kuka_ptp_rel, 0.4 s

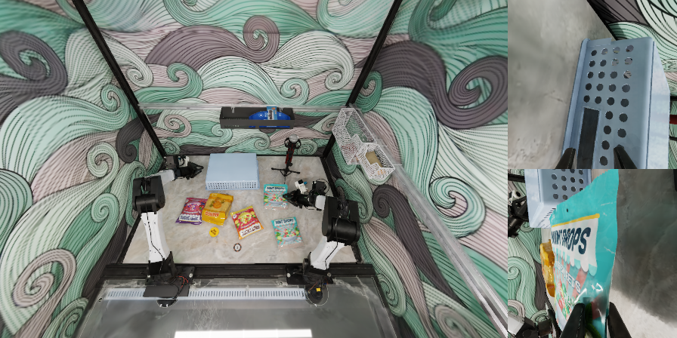R joints -13 102 46 -5 -60 21, 361 -236 80, 42 79 -45, -3 -48 -87, 15. L joints 9 134 93 -6 44 -38, 571 275 63, 59 -62 -52, 16 -54 83, 26. Camera -118 -49 894, 64 -1 -77, -1 -100 1

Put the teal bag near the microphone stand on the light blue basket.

R: PTP_REL {A1 0.01, A2 -0.03, A3 -0.05, A4 0.08, A5 0.05, A6 0.08}
R: GRIP(0.0)
L: GRIP(26.4)
